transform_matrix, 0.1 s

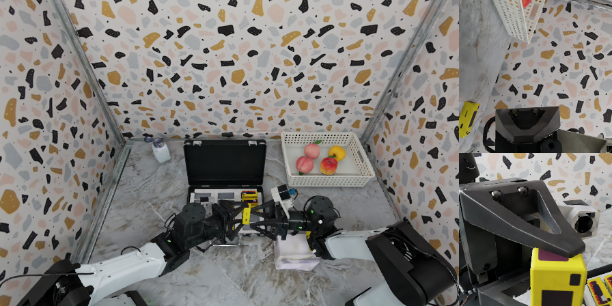R 233 -23 197, 4 100 2, 94 -4 -35, 59. L 248 11 198, 53 -82 -23, 35 -4 94, 60. Camera -126 47 873, 67 0 -74, 1 -100 0
right matrix: 0.346 0.937 0.045 0.233 -0.030 -0.036 0.999 -0.023 0.938 -0.347 0.015 0.197; gripper: 0.059
left matrix: 0.771 0.352 0.530 0.248 0.578 -0.038 -0.815 0.011 -0.266 0.935 -0.233 0.198; gripper: 0.060

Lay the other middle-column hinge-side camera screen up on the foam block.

right matrix: 0.341 0.936 0.091 0.243 -0.057 -0.076 0.995 -0.014 0.938 -0.345 0.027 0.201; gripper: 0.060
left matrix: 0.771 0.352 0.530 0.248 0.578 -0.039 -0.815 0.011 -0.266 0.935 -0.233 0.198; gripper: 0.047
